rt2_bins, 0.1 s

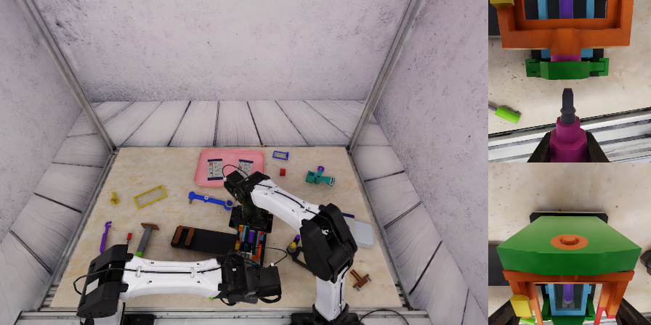R 269 -90 100, 0 -1 -100, -17 -99 1, 82. L 88 -59 96, 27 -6 -96, -18 -98 1, 28. Camera -133 -67 892, 66 0 -75, 0 -100 0

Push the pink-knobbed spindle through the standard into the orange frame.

0 128 128 128 128 128 128 50 129 129 127 129 128 128 187
